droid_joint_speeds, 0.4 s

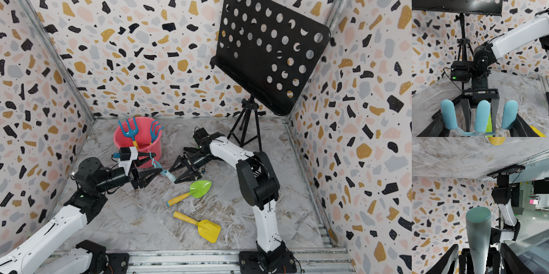R joints 30 119 92 -57 -73 99, 271 40 166, -45 84 -30, -89 -46 3, 50. L joints -19 55 32 22 45 1, 249 91 292, 44 -90 0, -90 -44 1, 63. Camera -134 -67 881, 64 -2 -76, -1 -100 1

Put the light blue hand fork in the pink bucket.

[-0.26, -0.36, -0.24, -0.21, 0.20, -0.47, 0.45, 0.10, 0.14, 0.44, -0.39, -0.20, 0.03, 0.76]
